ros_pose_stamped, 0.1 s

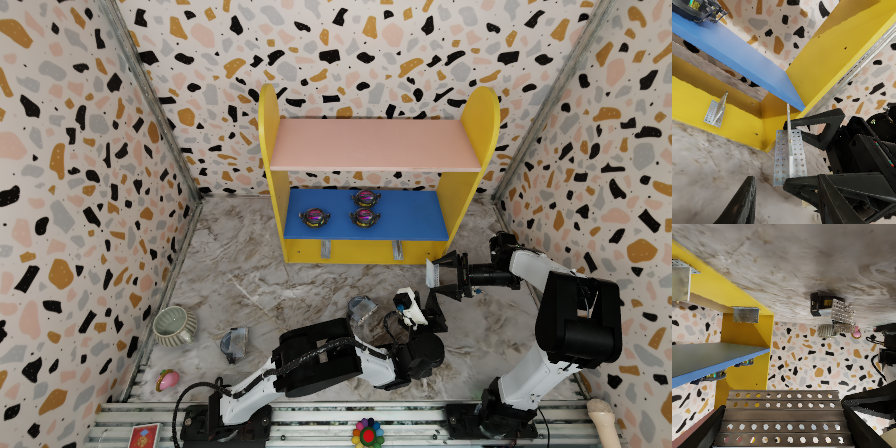R 321 -216 132, 20 88 -42, -98 18 -9, 75. L 259 -172 148, 97 -26 -1, -19 -74 64, 40. Camera -116 65 880, 64 -1 -77, -1 -100 1
right_pose: {position: {x: 0.3211, y: -0.2161, z: 0.1323}, orientation: {x: -0.558, y: 0.632, z: 0.313, w: 0.437}}
right_gripper: {position: 0.0749}
left_pose: {position: {x: 0.2595, y: -0.1722, z: 0.1477}, orientation: {x: 0.692, y: 0.153, z: 0.626, w: 0.324}}
left_gripper: {position: 0.0405}

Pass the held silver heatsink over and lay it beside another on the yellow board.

right_pose: {position: {x: 0.3211, y: -0.2162, z: 0.1321}, orientation: {x: -0.559, y: 0.632, z: 0.312, w: 0.437}}
right_gripper: {position: 0.0683}
left_pose: {position: {x: 0.2632, y: -0.1745, z: 0.1469}, orientation: {x: 0.693, y: 0.153, z: 0.626, w: 0.324}}
left_gripper: {position: 0.0404}
